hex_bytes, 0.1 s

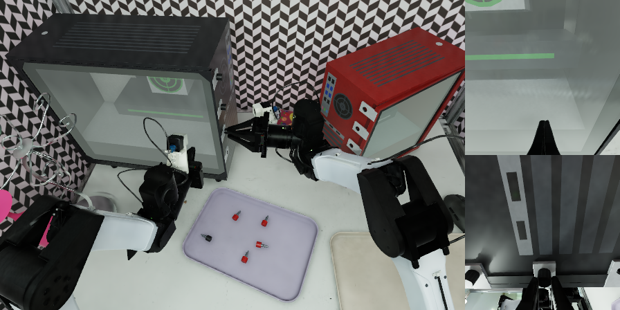R -41 528 493, -99 -1 16, -2 100 -3, 13. L -147 574 476, 21 12 97, 98 0 -21, 0. Camera 725, -6 78 62, 100 8 0

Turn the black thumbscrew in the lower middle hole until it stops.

7FB8008008028138EDE3E8007F9800800800800FFF
